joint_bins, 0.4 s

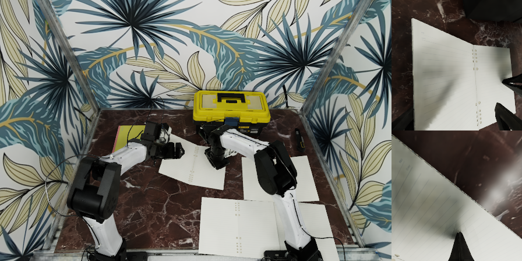R joints 33 133 104 -59 2 95, 381 -57 15, 4 0 -100, -88 -48 -4, 0. L joints -16 103 65 -18 20 -15, 408 130 84, 40 -46 -79, -21 -89 41, 95. Camera -116 48 897, 62 -2 -78, -1 -100 1

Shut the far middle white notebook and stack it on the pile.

128 128 128 128 128 128 0 146 125 93 193 159 93 254
